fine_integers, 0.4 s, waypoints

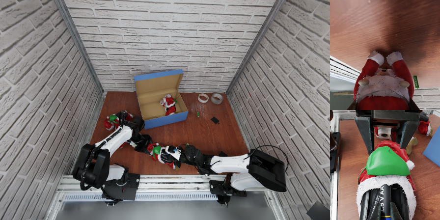R 135 58 107, 26 86 -44, 96 -25 7, 13. L 163 161 91, -13 -56 -82, 97 -24 1, 48. Camera -135 83 886, 61 1 -79, 7 -100 4
13545,5805,10654,-17495,-14142,-11635,1330,16314,16067,9111,21179,16516,-6580,4799

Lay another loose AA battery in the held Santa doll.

13304,6023,10867,-17155,-13948,-11833,914,16311,16071,9111,21196,16509,-6593,4310
